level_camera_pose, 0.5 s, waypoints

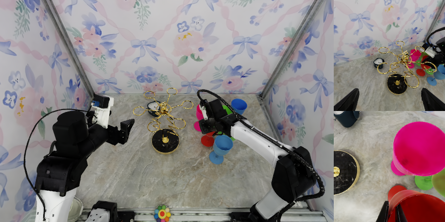R 184 739 503, -14 83 55, 95 -5 31, 11. L -162 484 358, 40 35 85, 91 -3 -42, 91. Camera 902, -1 78 62, 100 1 0
R546685376486583555595495531011 L460621339540535585591497458091

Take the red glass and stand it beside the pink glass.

R546686376487582555594493533000 L459622340540534585590499457092
